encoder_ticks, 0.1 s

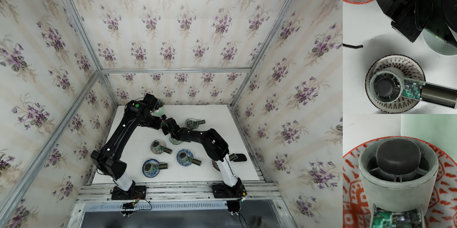R joints 43 130 87 7 8 5, 448 100 78, 68 46 -57, 57 -82 2, 36. L joints -25 96 110 -85 4 -6, 308 148 282, 27 -19 -94, -34 -94 9, 59. Camera -122 58 896, 65 -2 -76, -2 -100 1
2536,3522,3039,2126,2137,2101,36,1763,3137,3298,1078,2094,1975,59

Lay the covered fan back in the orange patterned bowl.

2536,3523,3036,2138,2132,2097,0,1763,3137,3298,1078,2094,1975,60
